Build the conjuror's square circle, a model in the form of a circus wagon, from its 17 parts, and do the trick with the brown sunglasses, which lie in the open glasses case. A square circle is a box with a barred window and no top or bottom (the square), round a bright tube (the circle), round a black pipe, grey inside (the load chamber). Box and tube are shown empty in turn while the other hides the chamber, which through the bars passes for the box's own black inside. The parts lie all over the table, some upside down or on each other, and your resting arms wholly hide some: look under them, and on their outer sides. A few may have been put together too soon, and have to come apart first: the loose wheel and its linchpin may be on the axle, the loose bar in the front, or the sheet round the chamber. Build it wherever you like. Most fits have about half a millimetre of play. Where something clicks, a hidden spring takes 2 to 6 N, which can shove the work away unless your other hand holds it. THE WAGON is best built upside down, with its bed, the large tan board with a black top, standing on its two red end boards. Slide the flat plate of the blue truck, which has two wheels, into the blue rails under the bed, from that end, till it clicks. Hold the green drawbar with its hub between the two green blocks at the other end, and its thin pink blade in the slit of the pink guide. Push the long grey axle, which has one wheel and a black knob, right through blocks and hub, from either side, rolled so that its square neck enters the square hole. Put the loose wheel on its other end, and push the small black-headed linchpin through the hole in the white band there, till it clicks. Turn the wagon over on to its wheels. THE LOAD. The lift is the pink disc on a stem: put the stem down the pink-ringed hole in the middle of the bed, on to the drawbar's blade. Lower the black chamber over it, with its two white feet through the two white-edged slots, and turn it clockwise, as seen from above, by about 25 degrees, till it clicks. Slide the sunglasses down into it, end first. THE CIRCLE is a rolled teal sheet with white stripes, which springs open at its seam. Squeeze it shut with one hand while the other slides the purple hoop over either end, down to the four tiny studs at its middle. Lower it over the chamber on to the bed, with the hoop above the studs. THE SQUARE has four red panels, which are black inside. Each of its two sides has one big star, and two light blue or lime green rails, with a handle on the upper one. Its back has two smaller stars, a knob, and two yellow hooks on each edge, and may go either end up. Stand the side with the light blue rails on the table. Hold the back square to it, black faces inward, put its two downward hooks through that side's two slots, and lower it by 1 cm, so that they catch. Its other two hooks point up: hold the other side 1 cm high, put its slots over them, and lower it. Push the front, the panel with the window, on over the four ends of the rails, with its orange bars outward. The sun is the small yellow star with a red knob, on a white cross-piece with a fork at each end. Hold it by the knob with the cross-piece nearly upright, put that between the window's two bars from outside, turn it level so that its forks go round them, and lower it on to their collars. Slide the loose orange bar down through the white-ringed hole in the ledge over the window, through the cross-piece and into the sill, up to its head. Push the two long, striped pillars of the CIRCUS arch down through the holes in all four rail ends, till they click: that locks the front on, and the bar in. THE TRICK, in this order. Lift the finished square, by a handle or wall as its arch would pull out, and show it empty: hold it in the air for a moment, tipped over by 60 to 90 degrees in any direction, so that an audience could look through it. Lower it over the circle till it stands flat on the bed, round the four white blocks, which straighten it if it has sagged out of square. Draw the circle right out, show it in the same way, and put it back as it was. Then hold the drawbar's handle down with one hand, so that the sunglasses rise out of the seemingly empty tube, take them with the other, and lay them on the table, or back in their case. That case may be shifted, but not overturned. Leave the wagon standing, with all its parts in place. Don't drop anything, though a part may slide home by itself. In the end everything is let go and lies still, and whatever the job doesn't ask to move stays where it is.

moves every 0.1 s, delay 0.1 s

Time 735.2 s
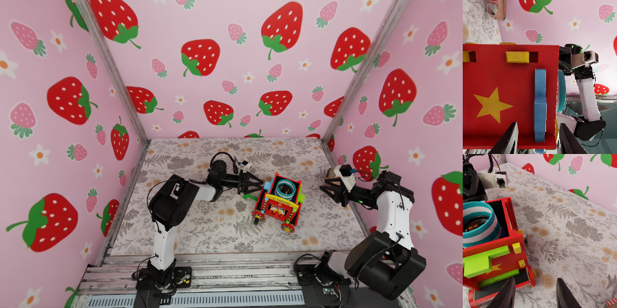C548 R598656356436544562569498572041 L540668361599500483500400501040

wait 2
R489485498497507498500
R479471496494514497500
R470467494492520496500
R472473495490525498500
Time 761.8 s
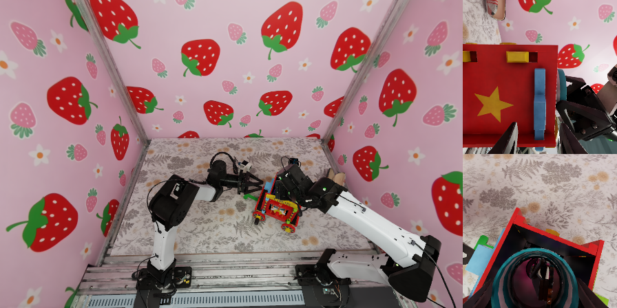C548 R563661354503577564600499497073 L540668361599500483500400500040

hold
R500501500500500499514
R500501500500500500511
R500501500500500500507
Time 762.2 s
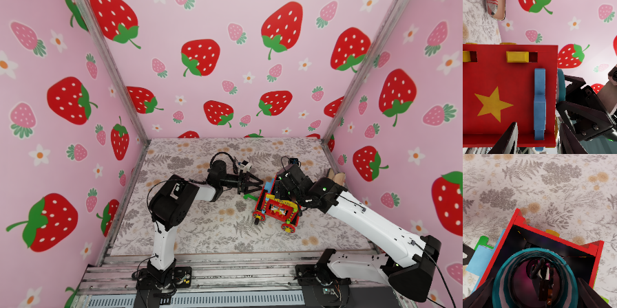C548 R563660355503577564600499497085 L540668361599500483500400500040

R500502499
R501502498
R501502498
R500499496
R500496493
R500486484
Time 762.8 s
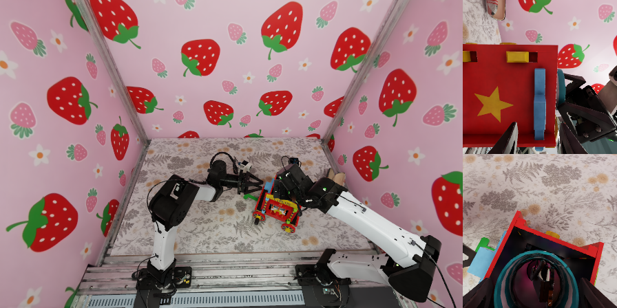C548 R563660355503576564600499497085 L540668361599500483500400500040

R500475477
R501475482
R504483489
R506495495499503499500
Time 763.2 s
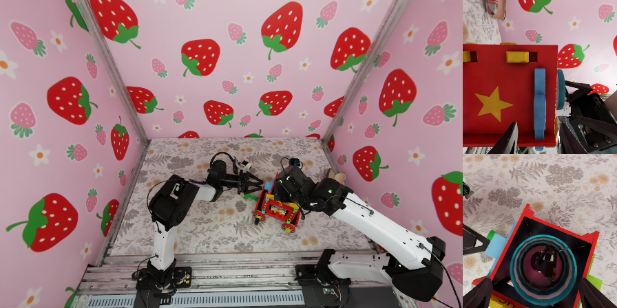C548 R561655350501576565600500499085 L540668361599500483500400500040

R503498497
R501497498
R500496499
R499496500
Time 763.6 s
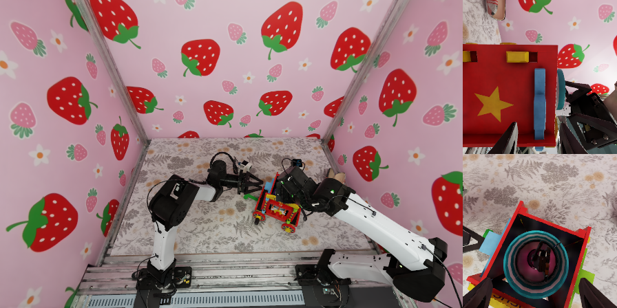C548 R563655349503577564600499497085 L540668361599500483500400500040

R499498501
hold
hold
hold
